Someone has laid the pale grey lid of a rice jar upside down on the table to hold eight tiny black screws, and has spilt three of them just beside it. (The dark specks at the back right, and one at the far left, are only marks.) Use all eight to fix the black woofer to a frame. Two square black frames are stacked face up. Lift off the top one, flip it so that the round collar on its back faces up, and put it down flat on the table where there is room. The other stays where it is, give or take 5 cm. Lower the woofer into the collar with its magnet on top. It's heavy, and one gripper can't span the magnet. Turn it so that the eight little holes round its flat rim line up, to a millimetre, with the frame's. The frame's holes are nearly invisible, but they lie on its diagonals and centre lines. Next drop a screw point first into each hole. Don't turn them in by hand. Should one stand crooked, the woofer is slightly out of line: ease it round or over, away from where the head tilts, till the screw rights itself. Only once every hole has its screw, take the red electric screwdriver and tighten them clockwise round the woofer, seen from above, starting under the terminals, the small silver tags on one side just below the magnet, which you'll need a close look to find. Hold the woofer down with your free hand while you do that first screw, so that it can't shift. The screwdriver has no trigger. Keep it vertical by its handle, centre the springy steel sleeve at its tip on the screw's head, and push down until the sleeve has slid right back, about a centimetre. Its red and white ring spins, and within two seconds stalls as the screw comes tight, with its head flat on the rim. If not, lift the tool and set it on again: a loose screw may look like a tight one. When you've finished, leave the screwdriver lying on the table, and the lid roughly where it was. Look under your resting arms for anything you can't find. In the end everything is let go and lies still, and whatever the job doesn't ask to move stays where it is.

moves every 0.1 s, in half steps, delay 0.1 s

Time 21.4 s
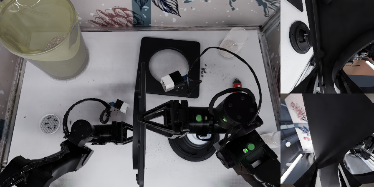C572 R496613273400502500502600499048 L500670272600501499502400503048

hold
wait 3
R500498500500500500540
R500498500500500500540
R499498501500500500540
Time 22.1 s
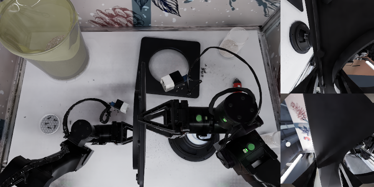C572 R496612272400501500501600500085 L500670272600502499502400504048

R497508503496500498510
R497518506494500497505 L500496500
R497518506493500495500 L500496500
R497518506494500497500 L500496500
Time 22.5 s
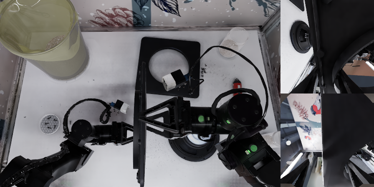C572 R497610272400500500500600502094 L500671272600502499502400504048

R497518506494500497500 L500496500
R497520500494500497500 L500496500
R498520491494500497500
R529524493494500497500 L500508497
R560522494 L500522494
R580514492500502497500 L499532493
R577512495513506496500 L472524490501500516490
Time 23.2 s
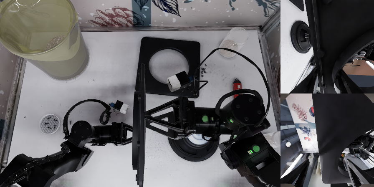C572 R502613273400502503502600499094 L500672271600502499502400504048

R563520494524506491500 L442504488504500531490
R553532495532510484500 L421498491505502544490
R550538495536514480500 L413512491502504552490
R548538491538514479500 L416550485489508562490
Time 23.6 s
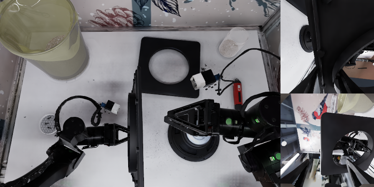C572 R514614275401505512507599514094 L491669272599514505514401494048

R551534491541516476500 L409570475479508569490
R551536494541516473500 L403564472480508573490
R551538496539518472500 L403552475486508573490
R548534496539516469500 L410546479489510573490
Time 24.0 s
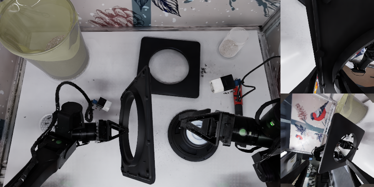C572 R522617274403512522519593533094 L482677276591540506541409500048

R550528495541516468500 L419550480487512572490
R551526494541514465500 L431560479483512567490
R554530491540514463500 L439566478479508563490
R553538487538512462500 L443562482482506560490
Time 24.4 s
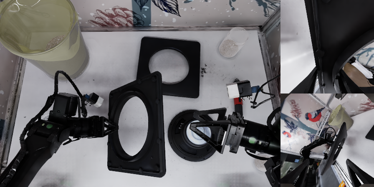C572 R530621274409521534536580547094 L471685278572569504570428499048

R553546484536510459500 L448550491486504556490
R552554479536506456500 L451544497488504555490
R552562477532506455500 L453542497488502555490
R551572472530504453500 L453542497488502555490
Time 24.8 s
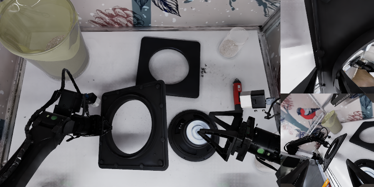C572 R539627273416531545554562557094 L463693280549587503587451500048

R552584468526502451500 L453542497488500555490
R535572473516500464500 L465528492490500539490
R535576473510498464500 L465526492490498539490
R537580472510496461500 L463526493488496541490
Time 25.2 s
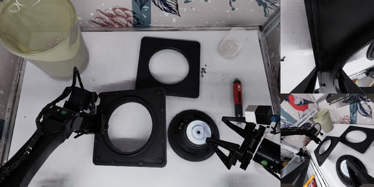C572 R545634270424540552565543562094 L459699282529596503596471498048

R531570474507496469500 L471522492487496533490
R535576470507494466500 L475526493487496536490
R538580468507492463500 L478528496487494539490
R532570470504494469500 L485522495489496532490
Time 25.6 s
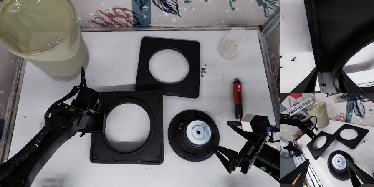C572 R553645268433549556572524565094 L455704284510599503600490498048

R531574469503492468500 L488534487489494524490
R534578469501488466500 L489542480489494518490
R528570471498490472500 L494538479490494512490
R528574474498490474500 L491530470487496509490
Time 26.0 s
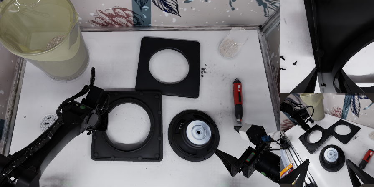C572 R559654266442558558575508566094 L455709286501600504600499499047

R528582474498488477500 L487516463487496507490
R521570478495490483500 L485514460484496506490
R518570481495490488500 L483510458483496508490
R512564483496490493500 L483508458483496508490
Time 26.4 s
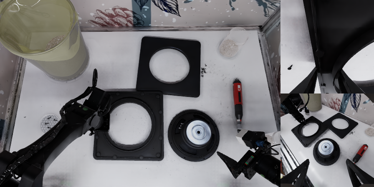C572 R564663264447563557573499569094 L456711287502600506600498499047

R512568483495492494500 L482506457481496509490
R508558485496494498500 L482506457481496509490
R502546487 L482506457481496509490
R498538486 L482506460483496508490
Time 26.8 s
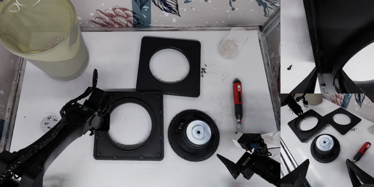C572 R566672263448566555571498570094 L456711286502600506600498499047

R495532486 L482506462483498508490
R493528487497498506500 L480506464484498509490
R492526486497498506500 L480504467484498509490
R491526487495498507500 L479504468487500509490
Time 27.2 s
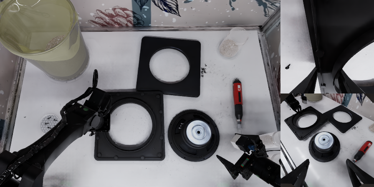C572 R567676263449566555571496571094 L457711286503600505600497500047

R491524487495498507500 L480504469487500509490
R491520487495498507500 L480504475490500509490
R491516487494500508500 L496500496
R488512487495500510500 L508496514504502496490
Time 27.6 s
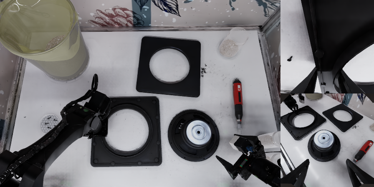C572 R568678262449566555570495571094 L453712280497600496600503502047

R488510487495500510500 L508496514504502496490
R486508488494500511500 L508496514504502496490
R486506488494498511500 L509496513504502496490
R485506487494498511500 L509496513504504496490
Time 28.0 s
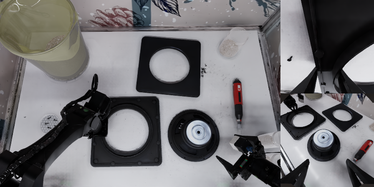C572 R568679262450566555571494571094 L453712280497600496600503502047

R486504488495498510500 L509496513504502496490
R486502491497500508500 L509498513504502496490
R489498494497500506500 L509498510504502496490
R493498495 L509500510
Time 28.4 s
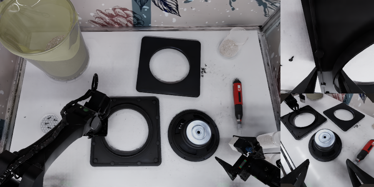C572 R567680261448566554570498571094 L453712280496600497600504501047

R496498498 L508500512
L507500510
L507500507
L505500506
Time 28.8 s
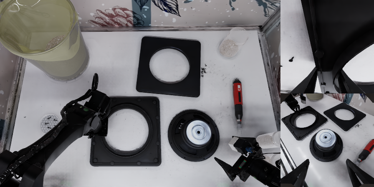C572 R567680261447566554571499571094 L453712280497600497600503500047

L504500504
L503500503
hold
hold
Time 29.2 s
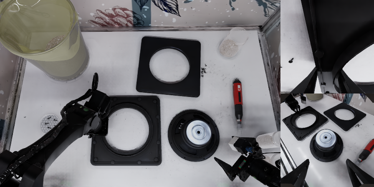C572 R566680261447566554571500571094 L453712281497600498600503500047

L501506499
L501512499
L501512499
L499516496
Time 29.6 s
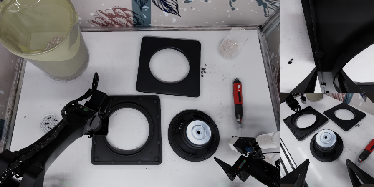C572 R566680261447566553571500571094 L454712282498600499600502500047

L496520496
L496520496
L493524493
L490528493
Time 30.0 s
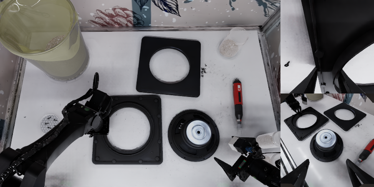C572 R566680261447566553571500571094 L454713282499600499600501500047

L490528493
L490530493
L500500500500500500490
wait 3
L500506500500500500540
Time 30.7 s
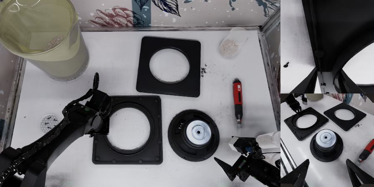C572 R566680261447566553571500571094 L454713282499600499600501500047

L501510501500500500540
L493508490500500500540
L483508475498500504510
L480462467497500506505
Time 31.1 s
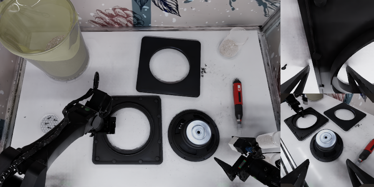C572 R566680261447566553571500571094 L456713283502600500600498500093

L479418460495500507500
L495398477497506503500
L516394496499512499500
L534430499497526494500
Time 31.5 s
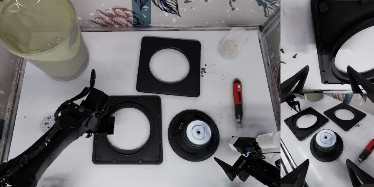C572 R566680261447566553571500571094 L456702283504600503600496499094

L542462486495536491500
L541484476493544490500
L541490476496548487500
L543490482501550483500
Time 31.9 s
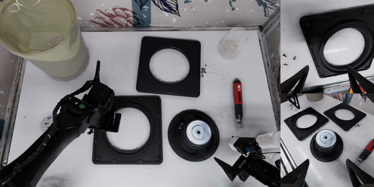C572 R566680261447566553571500571094 L464694285512599504598489483094

L547488486504550483500
L551484491508550482500
L555482495511550479500
L555484495512550478500
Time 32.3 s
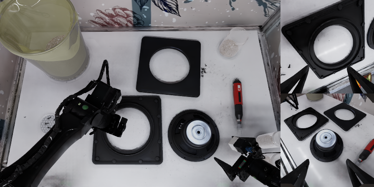C572 R566680261447566553571500571094 L473691283524597501589479459094

L555484495512550478500
L557484497515550478500
L558482498516550477500
L558484498516550477500
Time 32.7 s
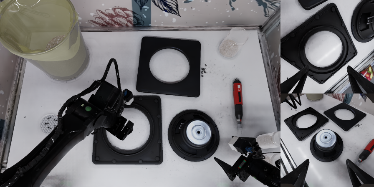C572 R566680261447566553571500571094 L481688283535594501574473439094

L558486498516550477500
L558484498519550477500
L558484495521550475500
L558482495521548475500
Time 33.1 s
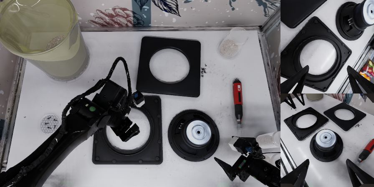C572 R566680261447566553571500571094 L490685283546589499555471422094

L558482498522548474500
L559482500522548474500
L559482500524548473500
L560482497525546474500
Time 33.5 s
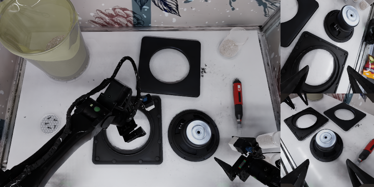C572 R566680261447566553571500571094 L498683283556583496533474409094

L561482495527546473500
L561480495527546473500
L561480498528546471500
L559480500528544471500
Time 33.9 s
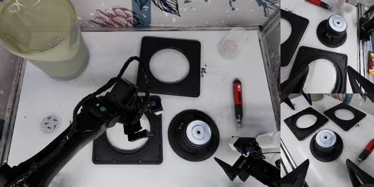C572 R566680261447566553571500571094 L505680283563577494514481403094

L558482501527544470500
L562490502525538474500
L562498502521532478500
L552502501515524484500
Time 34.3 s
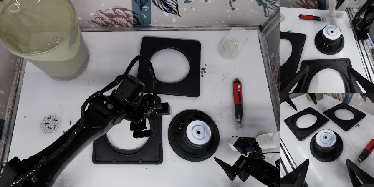C572 R566680261447566553571500571094 L515679284571569489492493401094

L543506496509516489500
L534508496506510492500
L530510494505506493500
L528512495503506494500
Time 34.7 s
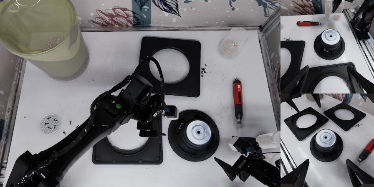C572 R566680261447566553571500571094 L520680283573567487486497401094

L524512497
L521516497
L521514497
L521512497
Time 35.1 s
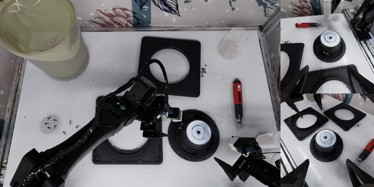C572 R566680261447566553571500571094 L523681283573567487484498401094

L517508498
L511506500
L507504502
L507504502
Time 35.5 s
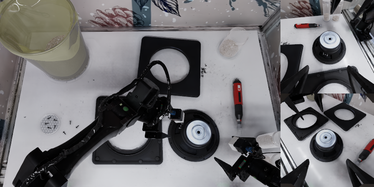C572 R566680261447566553571500571094 L524682282574566486484498401094

L506506500
L506506500
L503504500
hold
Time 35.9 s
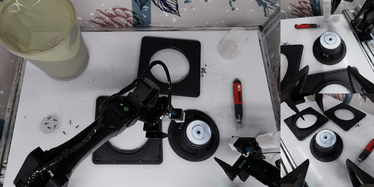C572 R566680261447566553571500571094 L525682282574566486484498401094

hold
hold
R495508521509496510500 L527496500498504486500
R491516544518494519500 L554490502493508471500
R483534546523490528500 L560510497489514459500
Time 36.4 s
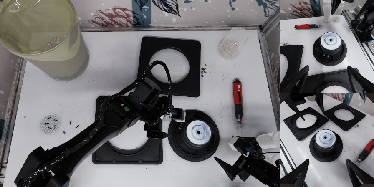C572 R567680263446564555570498572094 L527683283576563486483498401094

R476548541526490534500 L553528489488518451500
R476546533527490532500 L540538485490518454500
R479534530530490527500 L530538483492518461500
R482522528529490522500 L526526490496516469500
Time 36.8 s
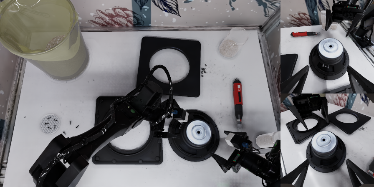C572 R564689267436553555567504574094 L534690282585548477477495403094

R487510518525492515500 L519506494500512476500
R483506508519494512500 L513502491501508483500
R479506498514496509500 L509504486500506489500
R475512491508496512500 L508514482497504494500
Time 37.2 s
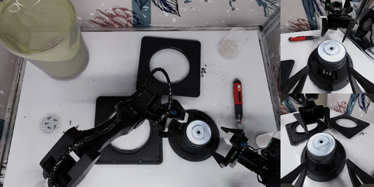C572 R563692270431544558564499577094 L538691282589538474472499404094

R476514489505498512500 L505522482
R479512492504500510500 L504526483
R479512489504500510500 L502524485
R481510491504500510500 L501524486
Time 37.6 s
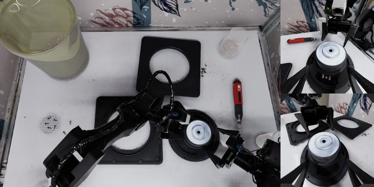C572 R560695269431543558563498577094 L540693280589536473471498404094

R483508491502500509500 L501522486
R485504492501498510500 L498520489
R488500492501498510500 L495518491
R489500491500498508500 L493518493
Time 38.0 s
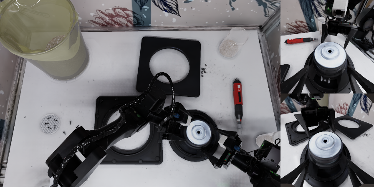C572 R559696269431542559564497577094 L541694279589536472471498404094

R488502490498498510500 L492518494
R488502490498498510500 L492518494
R489502488498498510500 L492516494
R491502490497498508500 L494508497
